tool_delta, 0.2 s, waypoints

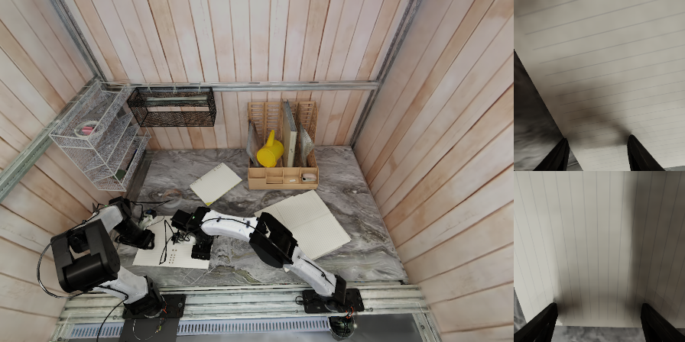R -212 863 321, -12 99 1, 7 0 100, 80. L -454 862 334, 5 100 -3, 97 -6 -26, 58. Camera 879, -1 77 64, 100 1 0

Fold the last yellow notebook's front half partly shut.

R493498529502496498501 L503532486484508503499
